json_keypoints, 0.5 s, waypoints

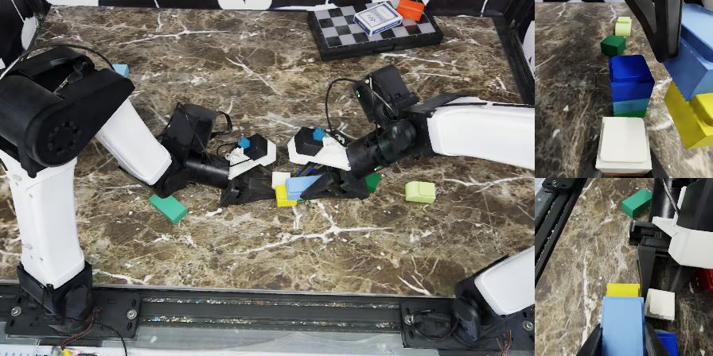R 197 -55 89, -11 75 -65, 99 14 -1, 31. L 237 0 17, -1 -92 -40, -100 1 0, 31. Camera -152 -1 689, 52 2 -86, 3 -100 0
{"right": {"points": [209.8, -145.1, 167.3, 171.6, -58.4, 89.5, 222.0, -51.5, 89.0]}, "left": {"points": [237.7, 110.3, 65.1, 211.3, 0.3, 17.6, 262.0, -0.1, 17.3]}}

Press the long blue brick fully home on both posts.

{"right": {"points": [209.9, -145.1, 167.3, 186.9, -56.3, 89.3, 206.7, -53.5, 89.2]}, "left": {"points": [210.0, 123.8, 67.9, 215.3, 13.0, 21.1, 235.2, 15.7, 21.2]}}
